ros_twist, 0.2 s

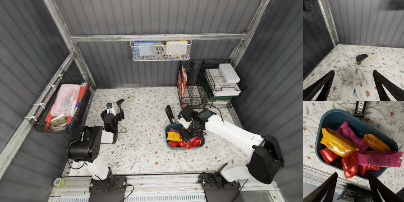R 221 -155 129, 12 5 -99, 45 -89 1, 68. L 430 322 126, 96 20 -22, 19 -98 -4, 88. Camera -114 52 879, 63 0 -78, -2 -100 -2

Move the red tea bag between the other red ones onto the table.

right_twist: {linear: {x: 0.000, y: 0.016, z: -0.015}, angular: {x: 0.01, y: -0.02, z: 0.00}}
right_gripper: {position: 0.074}
left_twist: {linear: {x: 0.000, y: 0.000, z: 0.000}, angular: {x: 0.00, y: 0.00, z: 0.00}}
left_gripper: {position: 0.088}
